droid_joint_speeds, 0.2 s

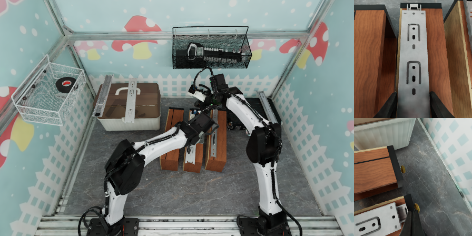R joints 19 132 125 -46 -24 -42, 534 -54 162, 40 55 -73, 89 -43 17, 0. L joints -50 114 94 -39 -25 -35, 374 -25 134, 62 -8 -78, -13 -99 0, 41. Camera -127 57 873, 63 -1 -78, 0 -100 1

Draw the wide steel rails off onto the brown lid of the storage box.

[0.03, -0.06, -0.39, 0.31, 0.02, 0.03, 1.00, 0.00, 0.00, 0.00, 0.00, 0.00, 0.00, 1.00]
